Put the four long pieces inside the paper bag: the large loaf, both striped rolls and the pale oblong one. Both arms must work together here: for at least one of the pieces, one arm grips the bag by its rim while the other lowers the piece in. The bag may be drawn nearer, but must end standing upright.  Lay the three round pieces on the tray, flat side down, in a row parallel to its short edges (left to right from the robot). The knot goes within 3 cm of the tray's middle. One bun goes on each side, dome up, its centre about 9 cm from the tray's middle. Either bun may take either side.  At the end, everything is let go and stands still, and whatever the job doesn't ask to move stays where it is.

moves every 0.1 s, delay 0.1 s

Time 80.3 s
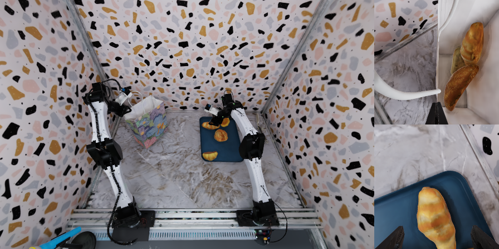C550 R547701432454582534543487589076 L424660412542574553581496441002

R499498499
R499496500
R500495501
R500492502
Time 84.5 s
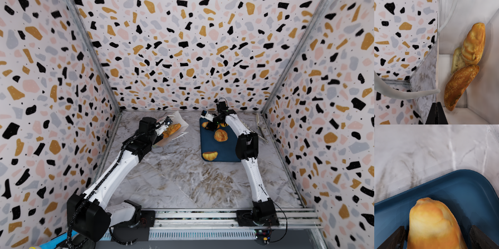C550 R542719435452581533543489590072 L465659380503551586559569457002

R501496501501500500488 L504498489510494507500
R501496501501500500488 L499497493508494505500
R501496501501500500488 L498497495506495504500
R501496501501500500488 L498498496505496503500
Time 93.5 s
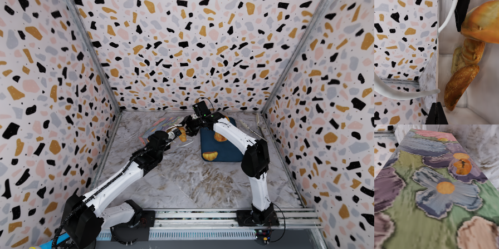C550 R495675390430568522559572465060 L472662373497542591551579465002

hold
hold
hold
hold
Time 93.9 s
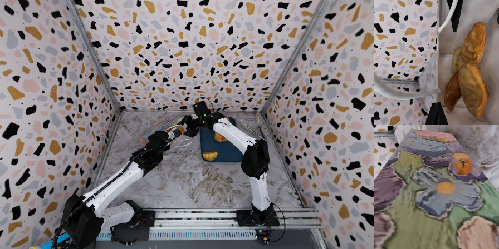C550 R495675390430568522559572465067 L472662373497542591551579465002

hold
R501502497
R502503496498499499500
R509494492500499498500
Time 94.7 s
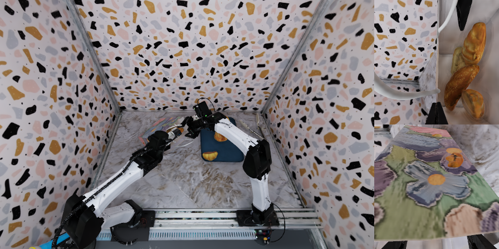C550 R499673386431570521561571465067 L472662373497542591551579465002

R543475500517503493500 L501504500496501498500
R546486501518503490500 L502503501495501496500
R544496500516503489500 L503503501494501494500
R546496501520503487500 L501499506493500491500
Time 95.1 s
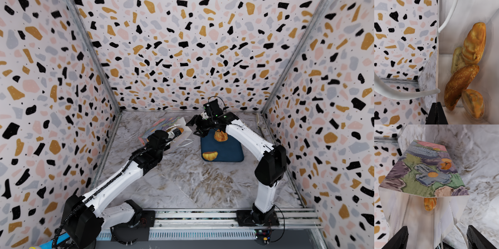C550 R510668385436570530564571472067 L472662373497544590552578464002

R546493501524503487500 L500496510492500488500
R535492501520502489500 L501497509493500490500
R534491502522501488500 L502497509493500488500
R534493502524501487500 L502495510492500487500
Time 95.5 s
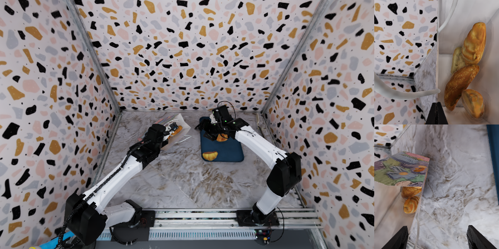C550 R522669382444572541572567481067 L469660376496549587558572462002

R539502496525500484500 L501494513491500484500
R540501494527500483500 L500493515491500483500
R535497496529500483500 L501495514492501482500
R532497496529499483500 L503495514492501482500
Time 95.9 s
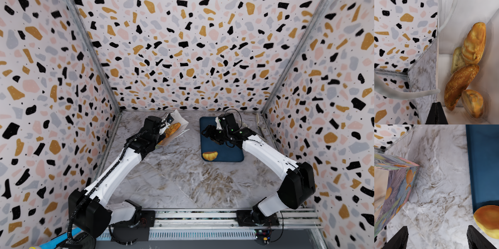C550 R532673378453571552581559494067 L465657380496556583567563461002

R528499496529499483532 L504496514492501481500
R525500495529498483532 L505496514492501480500
R520501493529498483517 L505497514492501480500
R517499493529498483500 L504498514492501480500
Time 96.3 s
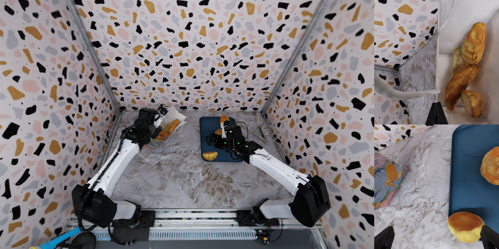C550 R542678372462564567590543510098 L460656385500563578578549460002

R515498493530498484500 L504499514493502480500
R514498493530498485500 L504500514493502480500
R511497493531498486500 L504502514493501480500
R508495494532498488500 L504502515493501481500
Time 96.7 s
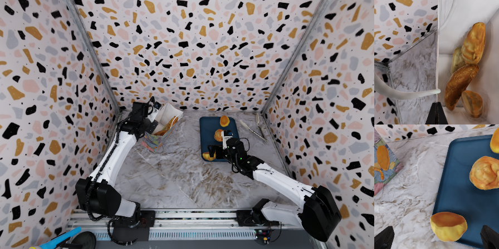C550 R545684367466555576594527522098 L457656389505568573585536461002

R502494493532497491500 L504504514494501481500
R499493493532497493500 L503505514494501481500
R496498496527497495500 L502505513494501482500
R496499500522498497500 L503505512495501484500
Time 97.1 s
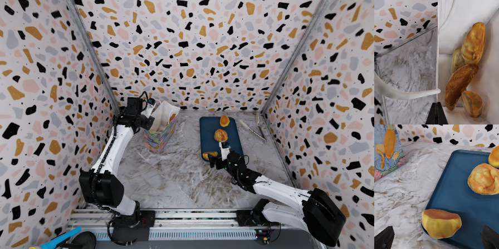C550 R545690361464541584593509535098 L453657393511572569591521463002

R496502503517500498500 L505504511496502486500
R498497503513501500500 L508503507498503489500
R500496505510502500500 L508502506499503491500
R502496506507503500500 L509501505500503493500
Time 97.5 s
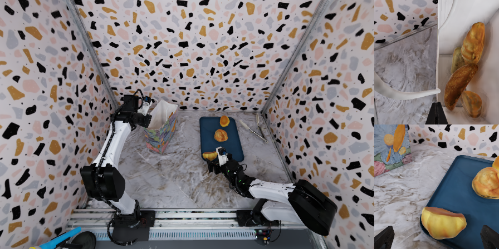C550 R543695360462534586592500540098 L451659396515574566593511465002

R503501506505503499500 L508501505500503493500
R504505504503503499500 L508501506500504494500
R505506504502503499500 L508500506500504494500
R505505504502503499500 L508500506500504494500
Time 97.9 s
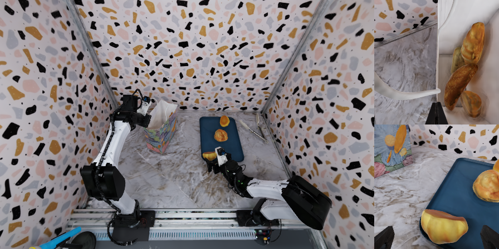C550 R542697361462533587591498540098 L450660396517574565594509466002

R505505504502503498500 L507500505500503495500
R505506503502503498500 L507500505500503495500
R505504502502503499500 L507500505500503495500
R505501502502503500500 L507500505501503495500
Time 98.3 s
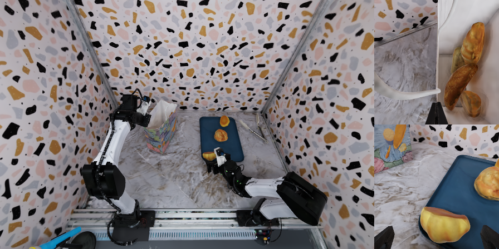C550 R542699361463534586591497541098 L450660396517574565594508466002

R505499502503503500500 L508500505501504495500
R505498502503503500500 L508500504501504496500
R506499502502503500500 L508500504501504496500
R506499502502503500500 L508499504501503496500
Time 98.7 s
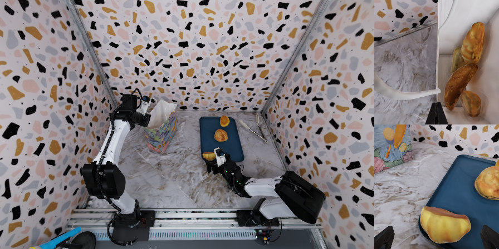C550 R542699361463534586591497541098 L450660397518574564594507466002

R505499501502503499500 L506498503501503497500
R504499501 L504497503502502498500
R502499501 L502497502
L501496502
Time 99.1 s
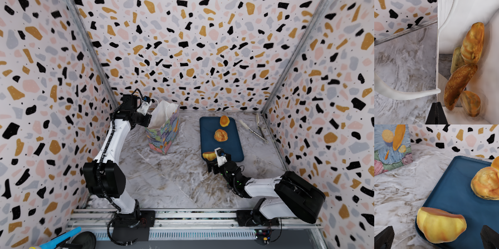C550 R543699362465532588592496538098 L452661397522574563593504464002

L500496502
L499496502
L499496502
L499496502
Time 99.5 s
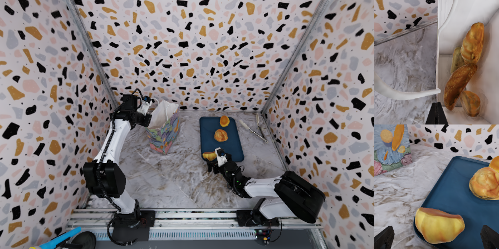C550 R544699362466532588593496537098 L452661397523574563593503463002

L499497501
L499498500
hold
hold
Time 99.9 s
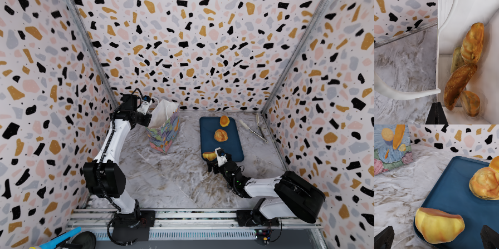C550 R544699362466532588593496537098 L452660398523573564593504463002

hold
hold
hold
hold
L499499499
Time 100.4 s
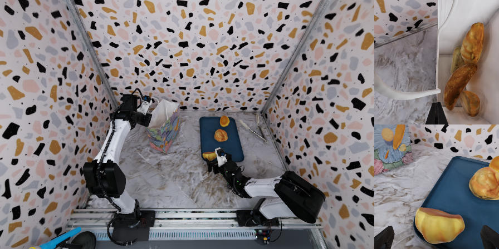C550 R544699362466532588593496537098 L452660398523573564593504463002

L499498499
L499498499
L499498499
hold
hold
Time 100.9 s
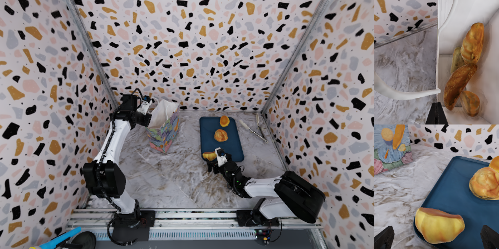C550 R544699362466532588593496537098 L452660398522573565593504463002

hold
hold
R496502509503499503500 L500501500499500500533
R491503517506498505500 L500501500499500500533
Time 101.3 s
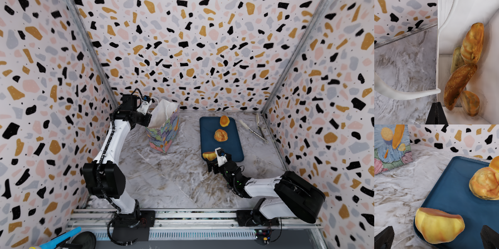C550 R543700362466532588593495538098 L452660398522573565593504464014

R489513523505498504500 L500501500499500500520
R489512526506498505500 L500503499
R488496521508498506500 L500503499
R488495519507498506500 L501506496496500500500
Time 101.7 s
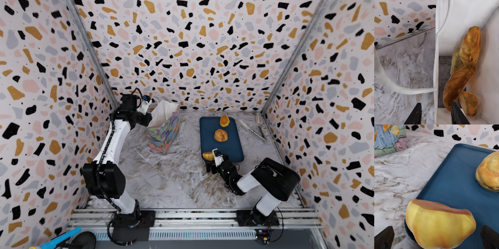C550 R543711367467537587592494538098 L452659398522572566593505464034

R489498519506498505500 L501509493494501500500
R491503518505499504500 L498499483494501500500
R493504514503499503500 L495489476495501500500
R494496509504499503500 L493478473497501500500
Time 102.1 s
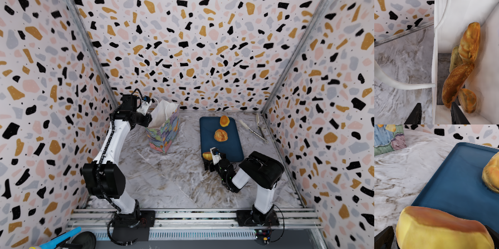C550 R541716371466536587592494538098 L452660396522574563593503463034

R494491508505499504500 L493472474
R495492507504499503500 L495475477
R497494505503500502500 L497487482
R497493505503500502500 L498495485497501500500
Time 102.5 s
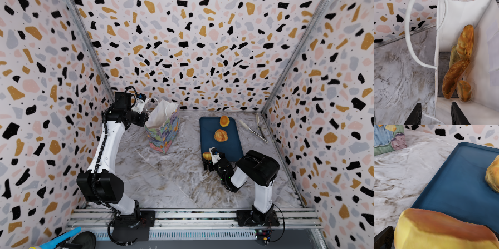C550 R540716372466534587592494538098 L449650390522573565593504464034

R498493504503500502500 L498497487497501500500
R498494504503500502500 L498495489
R498494504502500502500 L498493490
R498495503 L498492491
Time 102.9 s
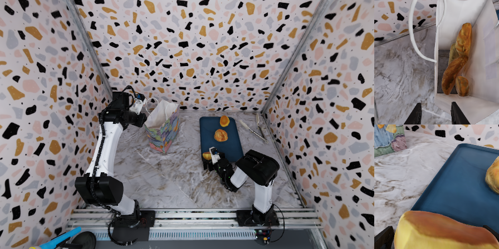C550 R540716373465534588592495538098 L448649387521573565593504464034

R499495503 L499495492
R500497501 L499495492499501500500
R500498501 L499495492
L499495494
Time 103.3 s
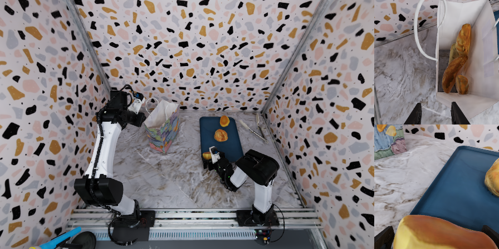C550 R540715374465532588592495538098 L448646386521573565593504465034

R499499500500499501494 L500497495
R499499500500499501494 L500499496
R500499500501500500488 L501501496
R500499500500500500488 L501501496
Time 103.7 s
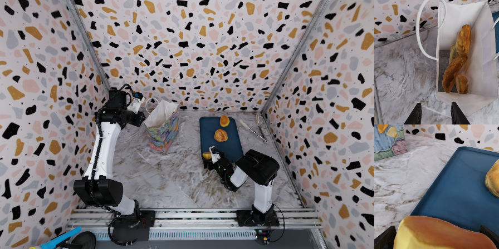C550 R539715374465532588592496539091 L447645386521573565593505465034

R500500499500500500488 L501501496
R500501499500500500488 L501500497
R500501499500500500488
R500501499500500500488
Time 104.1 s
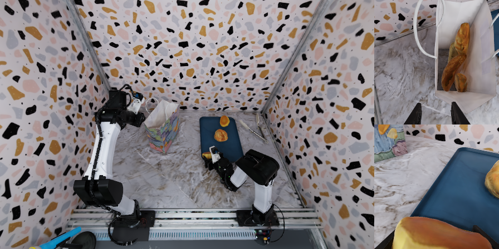C550 R539715374465531588592496539076 L448645385521574564593504464034

R500501499500500500494
R500501499500500500494
R501501499500500500494
R501501499500500499504
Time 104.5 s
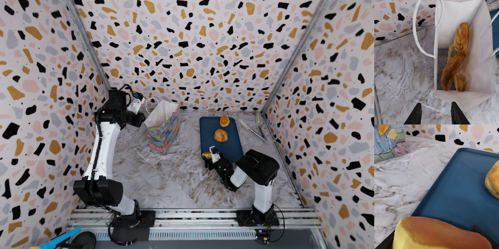C550 R539714374465531588592496539076 L448645385522574564593504464034

R501502499
R501502499
R501502499
R501502499
R501502499
R502502500
R501502500
R501502499
R501502499
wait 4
R502500498494501500500
R504499495488501499500
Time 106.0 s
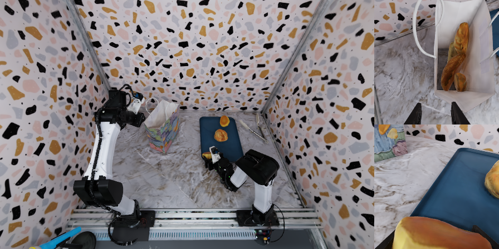C550 R540715374465532588592495539076 L448645385522574564593504464034

R507482509486505505500
R510467524486509512500
R514463537486512517500
R515469537485512519500
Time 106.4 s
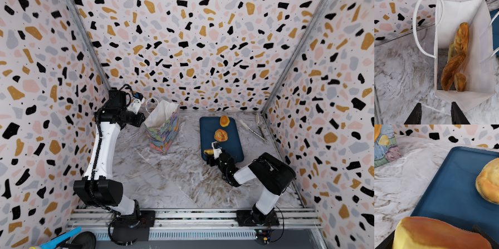C550 R542707378469537588595503532076 L448645385522574564593504464034

R517480531482512520500
R517484527482511520500
R517481525483511521500
R516477524484512522500
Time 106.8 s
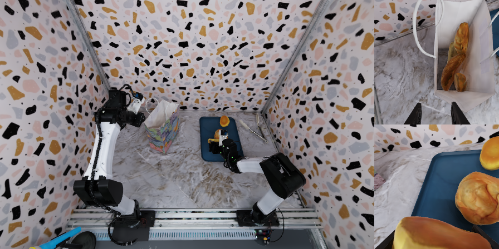C550 R549701390475544586596523516076 L448645385522574564593504464034

R516475521485512523500
R516476519486512523500
R518478516486512522500
R518479515486512522500
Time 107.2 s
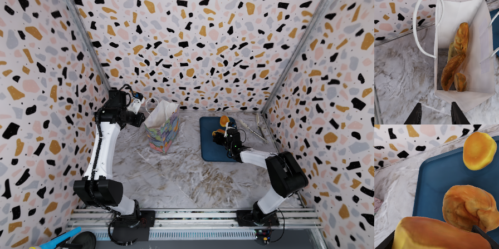C550 R556697399479551583591542497076 L448645385522574564593504464034

R517481513485512522500
R516483512485512522500
R515488509484512522500
R515494508483512521500
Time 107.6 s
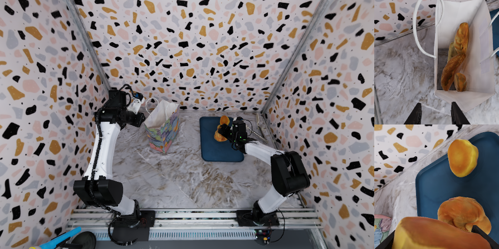C550 R563691404480557580579557479076 L448645385522574564593504464034

R514499505482513521500
R514500504482513521500
R513499503483513521500
R513497503483513521500
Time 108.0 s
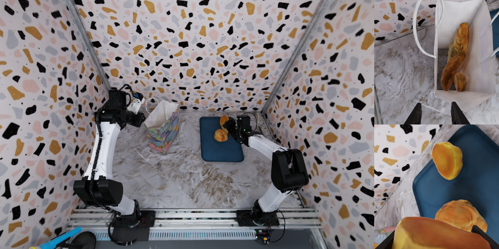C550 R570691408481564574563566459076 L448645385522574564593504464034

R512498502483513521500
R510499501483514520500
R509501499483514520500
R508503498483514520500
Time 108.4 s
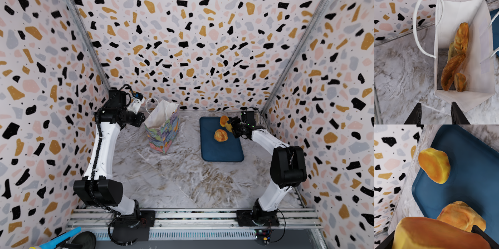C550 R575691410479571567543569441076 L448645385522574564593504464034

R508503497482514520500
R508503497482514520500
R507504496482514519500
R506505495482514519500
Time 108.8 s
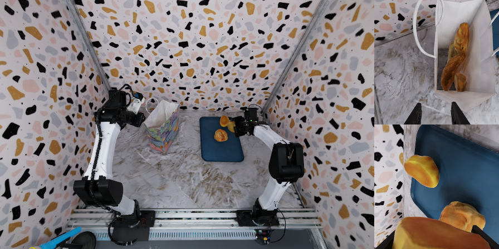C550 R579693411477577560522564426076 L448645385522574564593504464034

R504507494482515519500
R503507494482515519500
R502508494482515518500
R502508494482514517500
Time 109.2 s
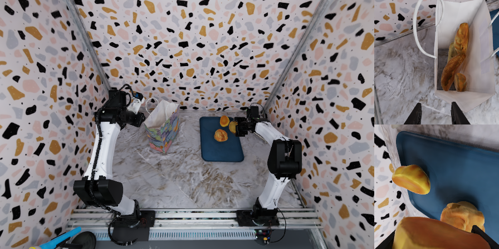C550 R581697411473581552500554416076 L448645385522574564593504464034

R501508494483513516500
R501509493483513516500
R499510492484512515500
R498510493485511514500
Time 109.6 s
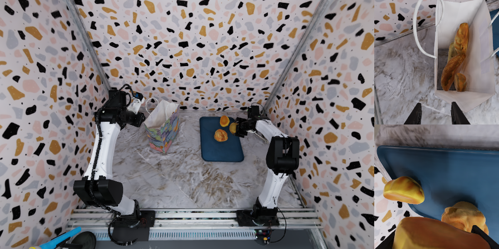C550 R583702412469584544480539410076 L448645385522574564593504464034

R497510493486510513500
R497510494486509512500
R497510496488509511500
R497511497489508510500
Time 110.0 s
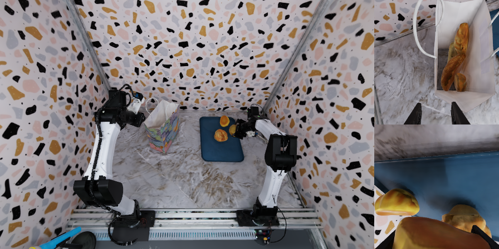C550 R583706411465586538470529409076 L448645385522574564593504464034

R496513496490506508500
R496513497492504507500
R496509497494503506500
R496506498496502505500
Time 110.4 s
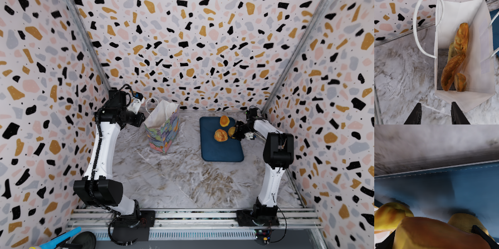C550 R583712411463587534464520409075 L448645385522574564593504464034

R496504498497501504500
R496506497497501504500
R496507495496500504500
R496509493496500504500
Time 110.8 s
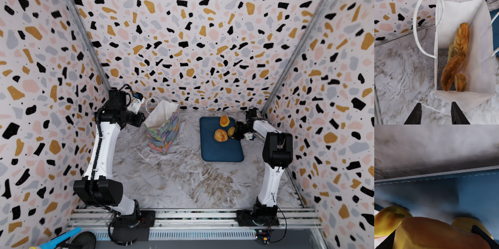C550 R583714413463586535462521410075 L448645385522574564593504464034

R495510491495500504500
R495511490495500503500
R495509491494500503500
R495506491495500503500
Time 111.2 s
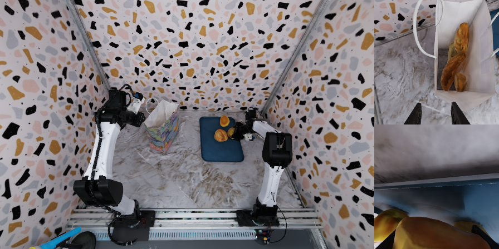C550 R583715413463586535462520410075 L448645385522574564593504464034

R496504491495500503500
R497502492495500503500
R496502491495500503500
R496502491495500503500
R496502492496500503500
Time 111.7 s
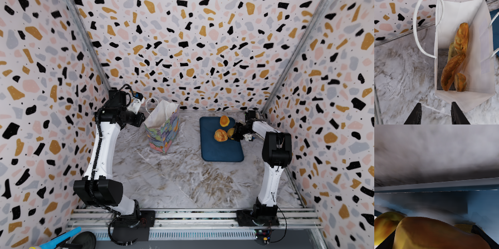C550 R582716412462586534462519410075 L448645385522574564593504464034

R497502493496500502500
R498501495497500502500
R499501497
hold
